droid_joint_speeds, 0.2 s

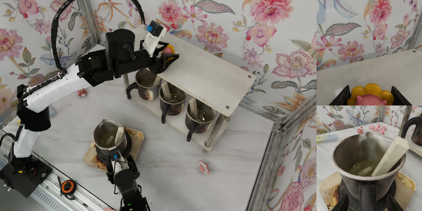R joints 52 66 13 36 -4 -1, 201 -30 130, 53 80 -30, 83 -55 0, 50. L joints -40 128 146 -28 -11 -3, 512 -73 416, 87 -46 -18, -47 -88 0, 57. Camera 51 -301 880, 47 28 -84, 51 -86 0

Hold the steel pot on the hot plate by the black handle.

[0.00, 0.00, 0.00, 0.00, 0.00, 0.00, 0.89, -0.01, -0.25, -0.36, 0.11, -0.04, -0.02, 0.83]
